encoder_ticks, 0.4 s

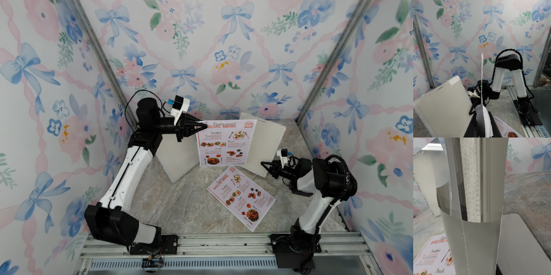R joints -14 111 27 68 -71 10, 354 -230 93, 53 84 -10, 74 -52 -42, 13. L joints -11 82 86 -4 79 0, 294 79 454, -1 -100 0, -100 1 2, 8. Camera -116 64 885, 64 1 -77, -1 -100 -2
1891,3314,2360,2817,1238,2158,13,1921,2983,3022,2004,2945,2046,8

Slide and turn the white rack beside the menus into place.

1849,3290,2265,2944,1265,2181,0,1921,2983,3022,2004,2945,2046,0
